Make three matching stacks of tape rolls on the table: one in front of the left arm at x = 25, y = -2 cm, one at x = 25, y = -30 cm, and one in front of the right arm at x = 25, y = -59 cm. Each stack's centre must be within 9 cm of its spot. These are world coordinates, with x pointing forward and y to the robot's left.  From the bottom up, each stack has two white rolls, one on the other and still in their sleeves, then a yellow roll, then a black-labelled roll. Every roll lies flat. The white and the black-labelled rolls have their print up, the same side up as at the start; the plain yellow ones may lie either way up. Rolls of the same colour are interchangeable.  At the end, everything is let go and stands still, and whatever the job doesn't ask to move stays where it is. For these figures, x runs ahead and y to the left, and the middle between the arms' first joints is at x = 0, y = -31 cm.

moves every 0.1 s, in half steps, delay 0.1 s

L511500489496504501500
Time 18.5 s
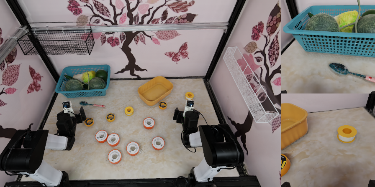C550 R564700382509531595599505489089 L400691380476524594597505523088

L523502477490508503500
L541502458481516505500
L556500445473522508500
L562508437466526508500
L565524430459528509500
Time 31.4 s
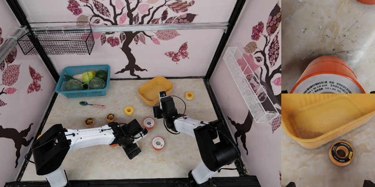C550 R528700385485559579598498520077 L489712330521597515554502416087

R440512498477484490500 L497446500
R440512498477484490500 L500418503502504499500
R439512499477482490500 L481408512502508496500
R439512496475482491500 L459410519502512496500
R439512496474482490500 L434432523502516496500
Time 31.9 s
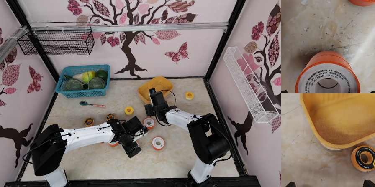C550 R516700386480569570595496530077 L488706330520597514552501415087

R438512495474482490500 L422454527502516499500
R440514494474482490500 L420472524502520499500
R440516491474480490500 L418486518500522500500
R441516490474480490500 L419490519499524498500
R441514490474480490500 L422488520500524497500
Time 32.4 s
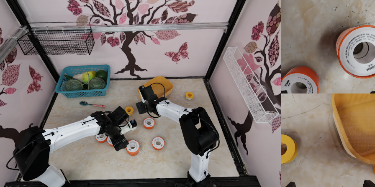C550 R504700388476577559591497541077 L473701337520597512547501412087

R441514490474480490500 L425486520502526496500
R441514490474480490500 L426486519502526496500
R442516487474480490500 L426486519502526496500
R443520485474480490500 L426488519502526496500
R445524484473480488500 L428490515502526496500
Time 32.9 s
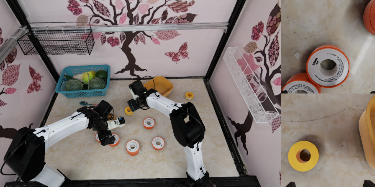C550 R492700390473584547586499551077 L457702343521597510539501408087

R452528484476482488500 L436492512501526494500
R465528481479486489500 L454490505501522494500
R480532477480488490500 L467496503501520494500
R488530481484490492500 L474502500499516496500
R489528486487492493500 L476508498499512496500
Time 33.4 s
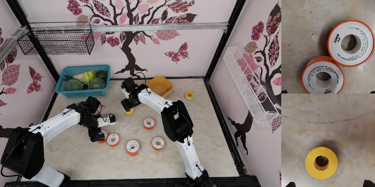C550 R483702390473589537582501557077 L446703347523597509530502405087

R489526489491492495500 L479510499498510497500
R488522491492494496500 L484508499498508497500
R491520489492494496500 L494510499499506496500
R492520493495496496500 L499512498499504496500
R494520492495496496500 L502514496
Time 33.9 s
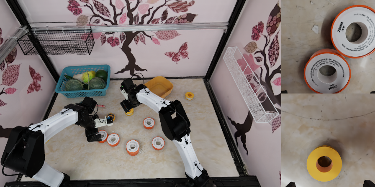C550 R482705389474591533581502559077 L443706348523597508526501404087

R494522492496496498500 L502514499
R492520493496496498500 L503508500
R492520493496496498500 L503502500
R494520492496496498500
R495520494496496498500 L502498496
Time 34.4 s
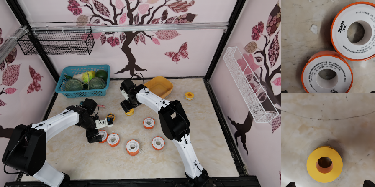C550 R482706389473591533581502559077 L443708348523597508526502403087

R494518492 L502498496
R495516494 L501498494
R498512494 L500498497
R499504496
hold
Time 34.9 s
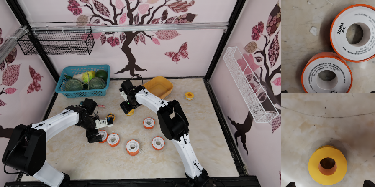C550 R481708388474591531580503560077 L443708348525597507525501403087

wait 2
R495526506 L497518502
R489554511 L496538505
R489566511 L498550504
R492568509 L503552508
R495546506 L507536512
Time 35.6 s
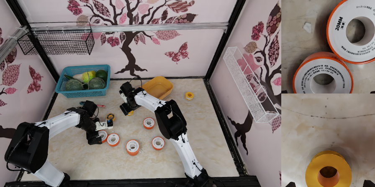C550 R481716389474592530580503560077 L442714346524597505526498403087

R493524510 L508526517506500498500
R493510510 L508514514
R493508508 L507510510
R498510504 L506506505
R498510501 L505506504
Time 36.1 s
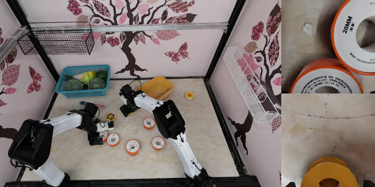C550 R480719390473591531580503561077 L443718348525597506526500403087

R500508500 L504506502
R500508500 L503506500
R500508500499500498490 L503504500500500500492
R502506499499500498490 L503502500500500500492
R500502500500500500494
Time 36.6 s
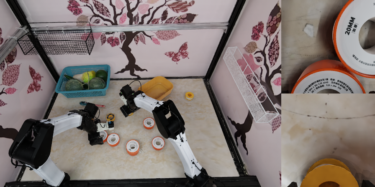C550 R480721390474592530580503561071 L443718348525597507526500403082

hold
R500496500
R500496500
R500496500500502500481 L500498500500500500481
R498492501502500499481 L500498500500500500481
R498492501502500499490 L500498500500500500489
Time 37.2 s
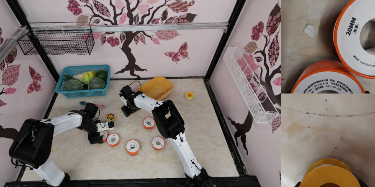C550 R480722390474592530579503561059 L443718348525597507526500403070

R498492501500500500492 L500498500500500500493
R500494503501502502492 L500498500500500500494
R500492503501502502492 L500500500500500500494
R501478502 L500492500500500500504
R500462500 L501486502
R504442482500498500490 L498474501500494500500
R506422468501496502490 L497464502502486499500
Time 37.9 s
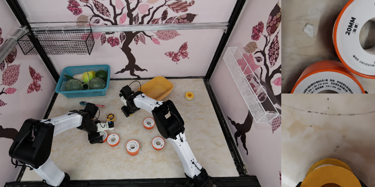C550 R480721389474592529579503561058 L443718348525597506526500403068

R509416445502492503490 L488452501503474500500
R511420429505488504490 L481442505506464501500
R515438418504486502490 L470444503506456501500
R515456418504484502490 L458454502504452502500
R513462422505484504490 L448466497502450503500
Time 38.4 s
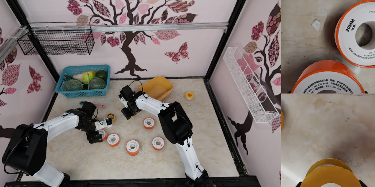C550 R482710377474593527576503565057 L441712347525596510541499409068

R511462426506484505490 L443476491501450504500
R508458428505484506490 L442482487501450504500
R505456428506482508490 L443484488502450506500
R507458427506482508490 L443484491504450505500
R510462421505482506490 L443484491504448505500
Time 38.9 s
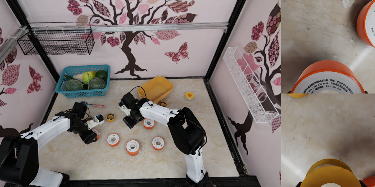C550 R486706360472593524570502572057 L432709345521597516566498425068

R510464421505484506490 L441486492504448505500
R510464421504484505490 L441488492504450505500
R512466420504484505490 L441490492504450505500
R515468421502484503490 L440494491502450506500
R518474418501484502490 L445498491502450506500
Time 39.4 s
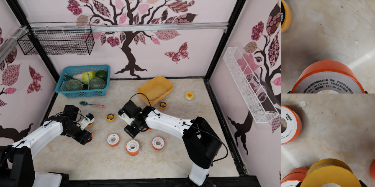C550 R488700344468592523562502579057 L422708343515597521586498449068

R520478424501486502490 L450504493502454506500
R518486441500490500490 L459504496505464506500
R515496451500494500490 L470504503508472507500
R512502460 L477502510509478505500
R512508460500498500490 L481500512509482505500
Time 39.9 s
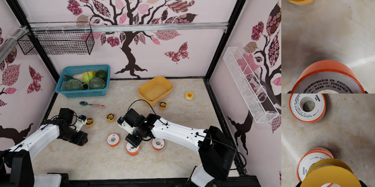C550 R490697332465591520554502584057 L416710340510597521595497469068

R510502467 L483500513509484505500
R509498478 L483500513508488507500
R504502492 L484500512508490507500
R503508500 L484500512508494507500
R501514504 L485504509506496508500
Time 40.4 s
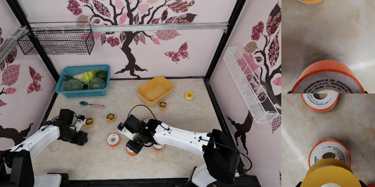C550 R491698326465592518552504585057 L415711341508597522597498475068

R498516504 L486504508505496506500
R496514505 L486504508505496506500
R496510505 L486502508505496506500
R499508506 L486502508505496506500
R501510504 L486500508505496506500
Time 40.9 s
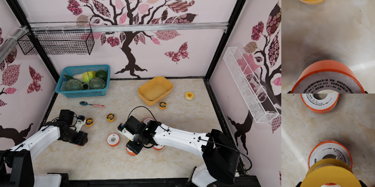C550 R490699326464591519553504585057 L415712341508597523597498476068

R502510503 L488500507505498506500
R504510502 L489500506504498505500
R502508503 L491498505
R501504502 L495498504
hold
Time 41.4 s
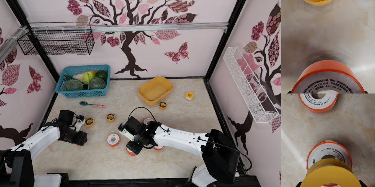C550 R491700326464591520553503584057 L414712342505597525597500477068

hold
hold
hold
R495516504 L502510499
R491532505 L502522496
R489538506 L502528496
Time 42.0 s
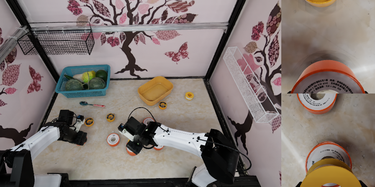C550 R490702326464591520554503584057 L413713342505597525597501477068

R489532506 L502530499
R488516507 L504522505
R488508507 L502516506
R491504505 L502510506
R494504502 L504508505
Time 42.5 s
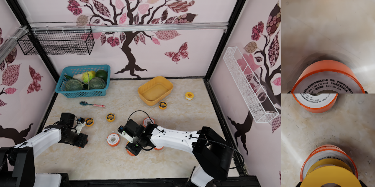C550 R489707327465592520554503584057 L413717341505597525597501477068

L504506502
L503506500
L502504499
L503504498
L503504498
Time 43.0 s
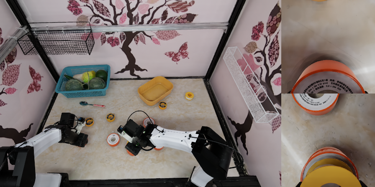C550 R489707327464591520554503584057 L413717342505596526597501477068

hold
R500500500499498498521 L500502497498500501521
R500500500500498500521 L500502500500500500521
R500498500500498500515 L500500500500500500514
hold
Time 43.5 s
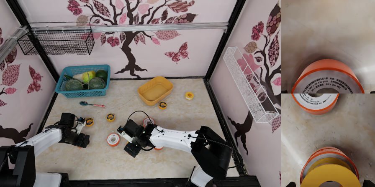C550 R489708327465591520554503584077 L413718342505597525597501477087

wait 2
R500484500 L500486497
R500470500 L500472497
R500444500497504500500 L506448505
R497420502498506501500 L512424519
R505408514498514501500 L528422539504504499500
R520412520496518498500 L539434544503506500500
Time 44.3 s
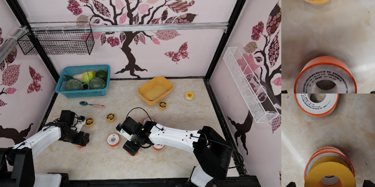C550 R488702328465592519554503584077 L415712343505597525597501477087

R540440535494524495511 L547458545498506501487
R555466551494526492511 L549476548496504501487
R562492558493528490507 L549484551496502501493
R558506559492526493500 L550482558498502501500
R549514561492522493500 L550480562501502502500
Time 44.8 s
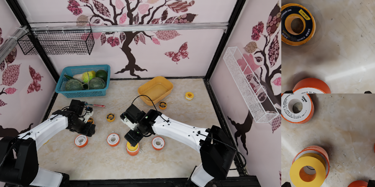C550 R494693336470593522565503576088 L425706353507597524596500471075

R546520563492522493500 L552480564503502500500
R542518564494520495500 L550482562503502500500
R540516565495520496500 L552482561503504500500
R540514565496518498500 L552482561
R538514566496518498500 L552482561501504502500
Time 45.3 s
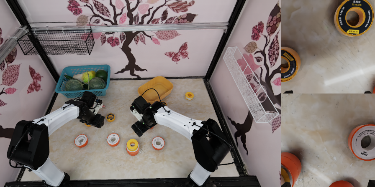C550 R503698349478595522577503564088 L436705365508597524594500467075

R537518565496518498500 L551486559500504500500
R531518560496518498500 L546490553
R523514546497514500500 L535492539498502501500
R516514538500510500500 L528500529
R512514531501506502500 L521504524
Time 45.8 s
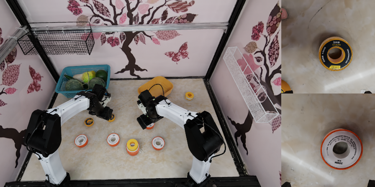C550 R510703359483596521584502555088 L446704376509597524593500464075

R509514531501506502500 L518506524500502503500
R508514530 L515506523
R505510526 L513500520
R501508522 L509502515
R499508518 L507504512
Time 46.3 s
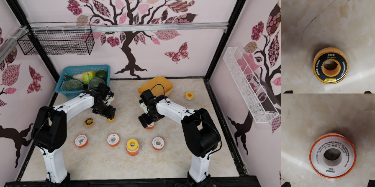C550 R512707363484596521585502552088 L449707379509597523593500463075

R498512514 L505508514
R500516513 L505512514
R502514509 L505508514
R504514505 L504504512
R506510501 L503502508
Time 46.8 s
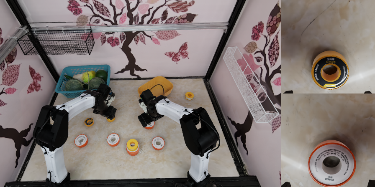C550 R511708365483596523585502552088 L449708380508597523593501463075

R507510500 L502502506
R509510498 L502502506
R509510498 L501502504
R506510498 L501500504
R503506498 L501496504
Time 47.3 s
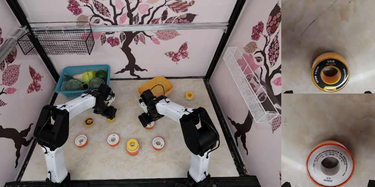C550 R512709365484596523585502552088 L449709380508597523593501463075

L501494504
L502494503
L502494503
L502496503
L501496502
hold
